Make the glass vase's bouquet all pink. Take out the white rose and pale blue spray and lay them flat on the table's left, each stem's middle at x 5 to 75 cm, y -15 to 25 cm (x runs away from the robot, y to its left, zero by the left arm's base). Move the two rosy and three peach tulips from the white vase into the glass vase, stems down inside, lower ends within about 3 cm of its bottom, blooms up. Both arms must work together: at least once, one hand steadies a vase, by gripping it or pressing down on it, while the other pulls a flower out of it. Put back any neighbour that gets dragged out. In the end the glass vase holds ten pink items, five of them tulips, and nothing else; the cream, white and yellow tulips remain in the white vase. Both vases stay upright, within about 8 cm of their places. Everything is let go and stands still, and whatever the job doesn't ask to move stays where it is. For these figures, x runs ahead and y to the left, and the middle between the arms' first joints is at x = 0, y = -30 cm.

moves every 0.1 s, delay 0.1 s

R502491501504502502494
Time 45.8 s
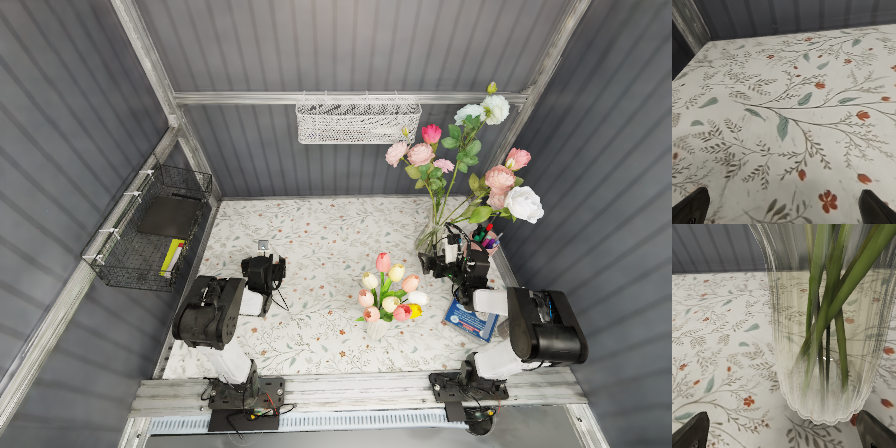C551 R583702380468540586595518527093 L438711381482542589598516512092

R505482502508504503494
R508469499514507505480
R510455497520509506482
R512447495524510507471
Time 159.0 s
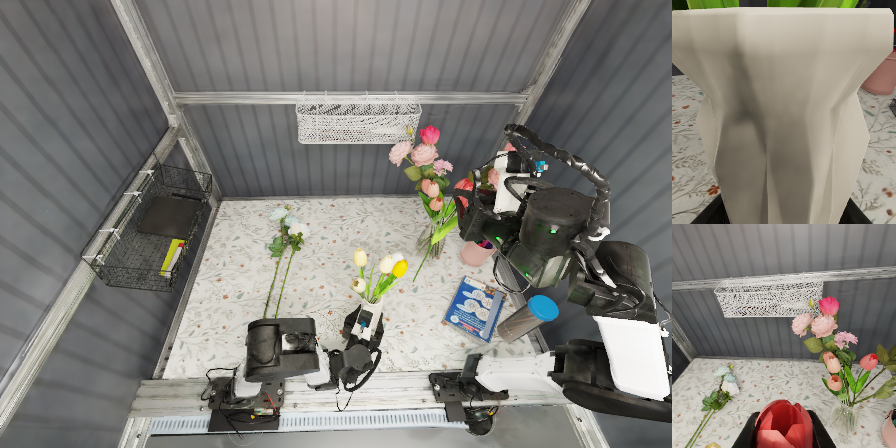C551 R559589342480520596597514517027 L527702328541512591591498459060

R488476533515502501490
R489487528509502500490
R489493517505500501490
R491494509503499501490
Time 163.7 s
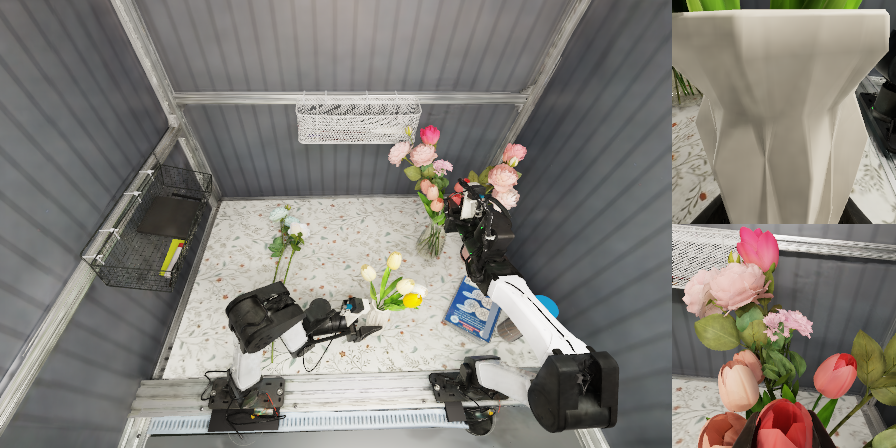C551 R584642388492504600600494508027 L532701323598513518518499402061

R502500500 L503500490499507500490
R502500500 L503500490499507500490
R502500500 L503500490499507500490
L503500490499507500490
L503500490499507500490
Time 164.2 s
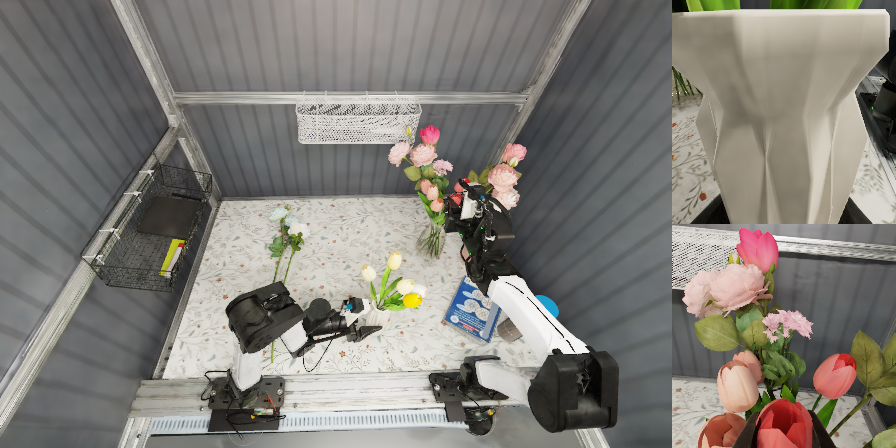C551 R585642388492503600600495508027 L532701323598513518518499402061

L503500490499507500490
L503500490499507500490
L503500490499507500490
R500500500500500501514 L501500495500504500490
R500500500500500501514 L500500500500500500490
R500504494497500500513 L500500500500500500526
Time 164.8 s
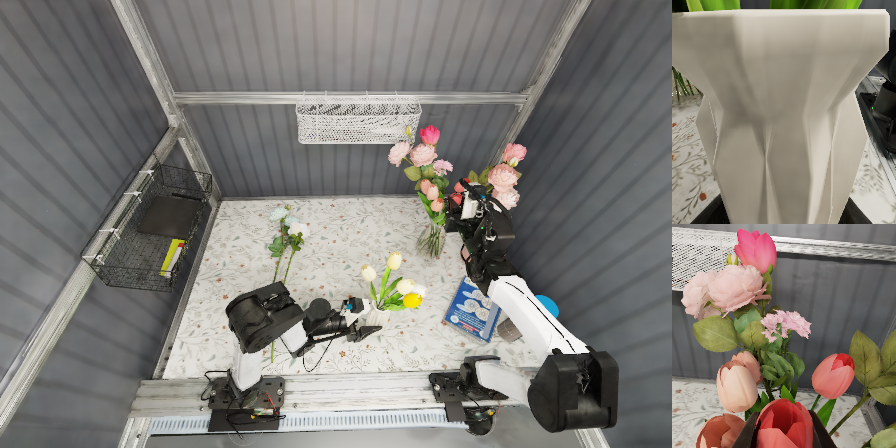C551 R585641388493503600600496507039 L532701323598513518518499402061

R500509488495500499500 L500500499500501500526
R501509472493500499500 L501496498501501499519
R503506457493500499500 L506477501506502492500
R503499446495500499500 L502468498508504489500
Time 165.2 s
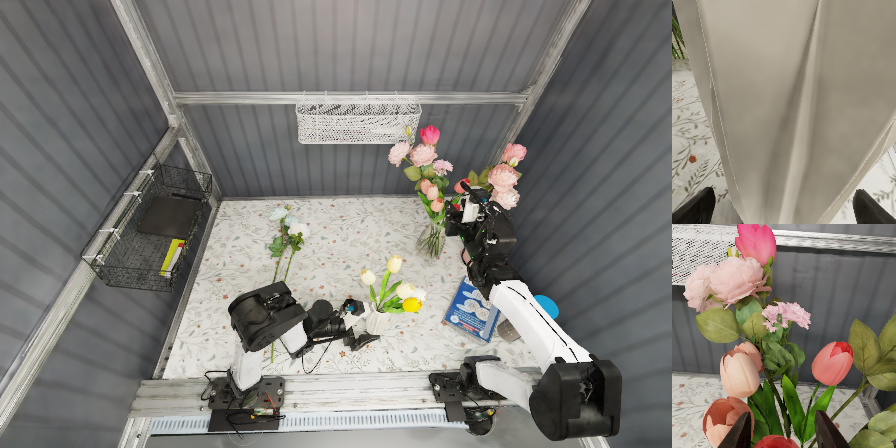C551 R585642382493506600600496508040 L529711322595525517520492402085

R504496443496500499500 L497465494508506489500
R503495455498500499500 L482461490508507489500
R502495468499500499500 L470454490509506488500
R501504484 L471450497511503487500
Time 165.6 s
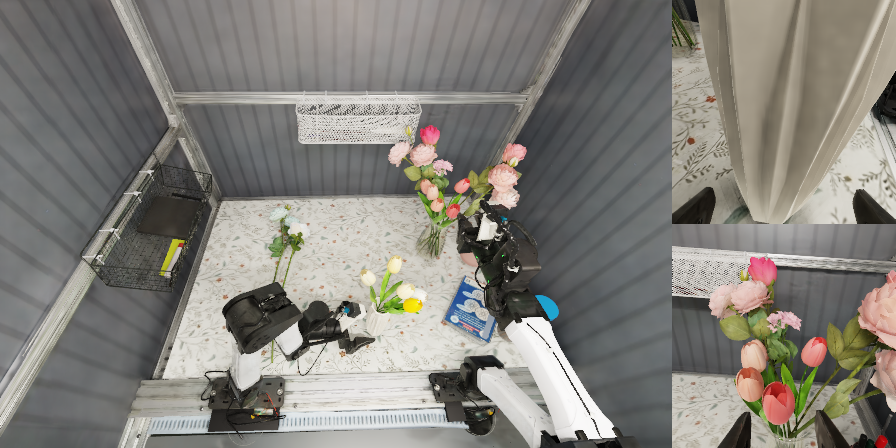C551 R586634365493498600600496507040 L522710320595527516520489403085

R501509493496500499500 L479451500513502486500
R500513499495500499500 L493459501513503488500
R500511499495500499500 L500466499512504490500
R500508499496500499500 L505469499512505490500
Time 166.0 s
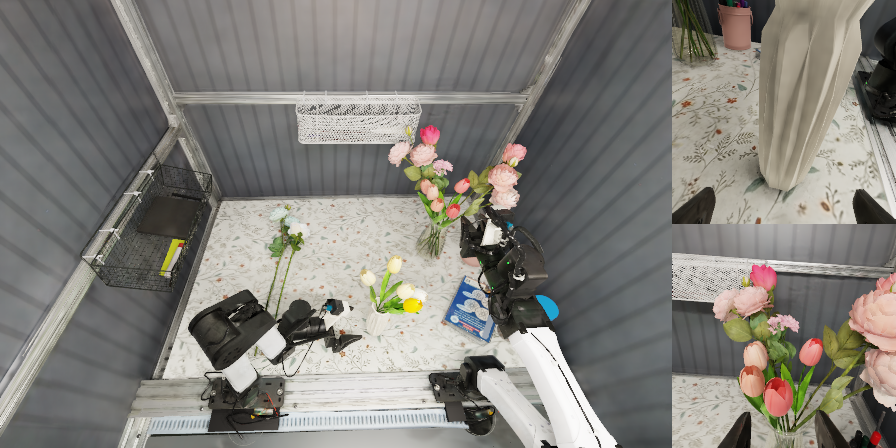C551 R587634363493499600600496507040 L516705320595524519522489403085

R500507499497500499500 L505469499512505490500
R500505499 L505469500512504490500
R500503499 L505469500512504490500
R500502500 L505471501512503490500
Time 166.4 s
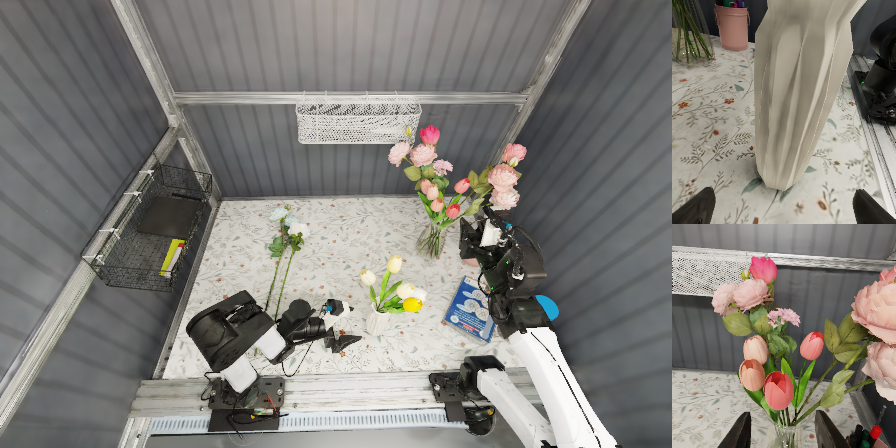C551 R587636363493502600600497507040 L516704319596522517520491402085

L504475502510502491500
L503480502508501493500
L502486502505500495500
L502491502503500497500
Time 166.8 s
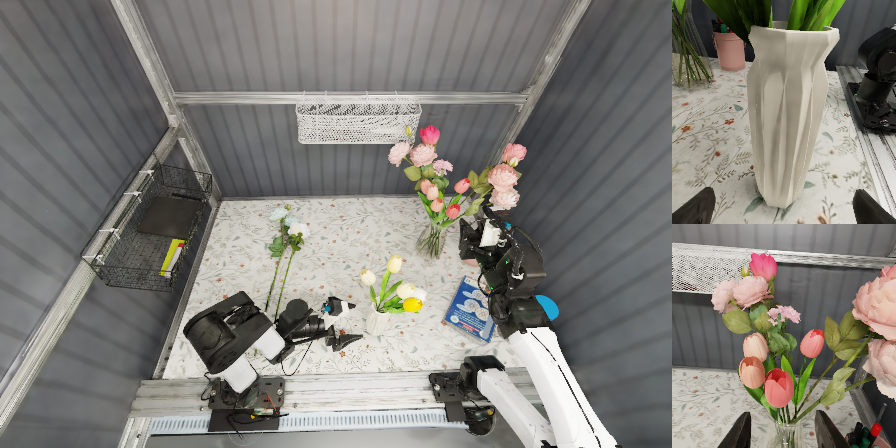C551 R587636363493502600600497507040 L517699319597515517517497402085

L501495502
L501498501
hold
hold
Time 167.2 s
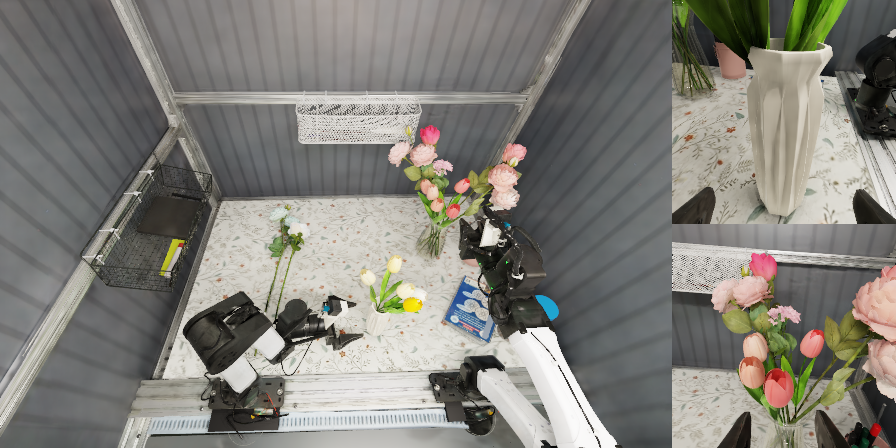C551 R587636363493502600600496507040 L517697320598513517517498401085

hold
hold
hold
hold
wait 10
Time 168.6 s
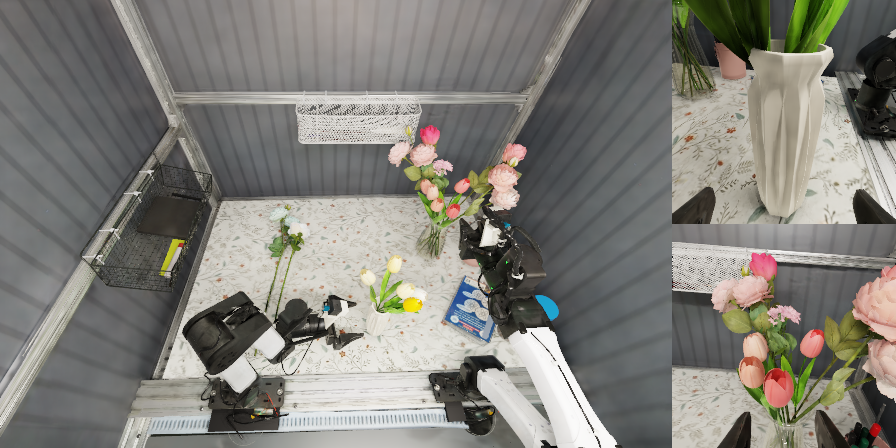C551 R587636363493502600600496507040 L517697320598513517517498401085

hold
hold
hold
hold
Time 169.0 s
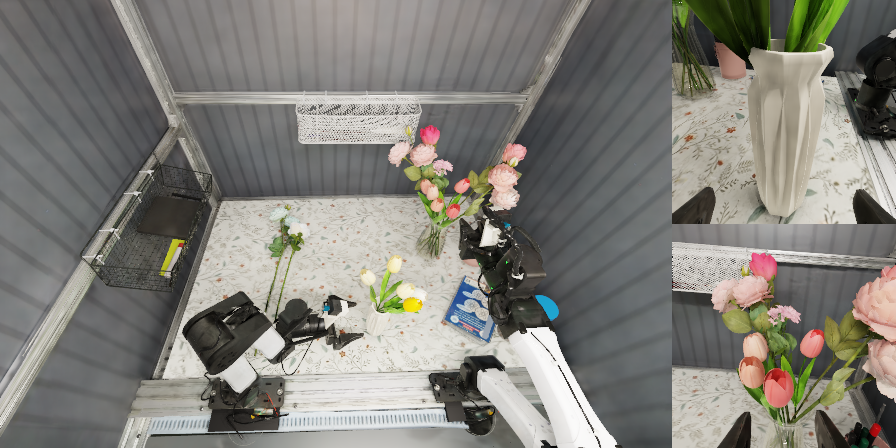C551 R587636363493502600600496507040 L517697320598513517517498401085

done
